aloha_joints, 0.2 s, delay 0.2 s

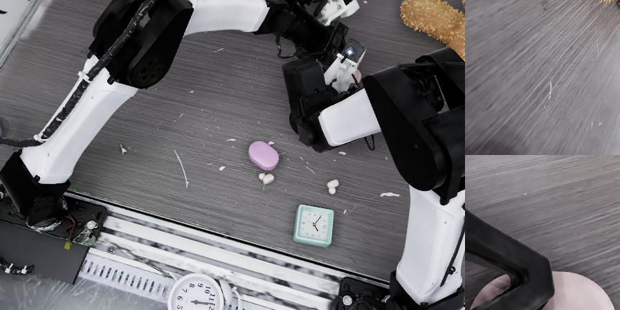R joints 39 119 49 26 49 37, 408 -140 13, 83 -29 -47, -34 -94 -1, 56. L joints -35 147 115 -14 43 -31, 438 -142 39, 1 -84 -54, -38 -51 78, 0. Camera -96 -56 703, 38 11 -92, 28 -96 0
[-0.618, 2.561, 2.004, -0.251, 0.752, -0.540, 0.00, 0.678, 2.082, 0.861, 0.459, 0.847, 0.642, 0.60]

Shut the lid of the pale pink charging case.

[-0.616, 2.550, 2.015, -0.260, 0.760, -0.547, 0.01, 0.678, 2.082, 0.861, 0.459, 0.847, 0.645, 0.50]
